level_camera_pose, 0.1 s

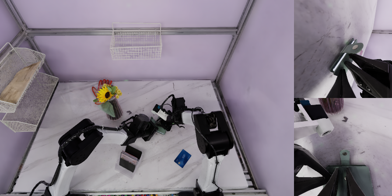R 61 850 506, -65 71 26, 43 7 90, 15. L 49 854 470, 62 63 47, 47 -78 41, 0. Camera 882, 0 78 63, 100 0 0
R515713376435571526543507590015 L512714367562563547547422541000

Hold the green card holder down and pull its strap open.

R519711377437571530545502589015 L511716366560566545550425543000
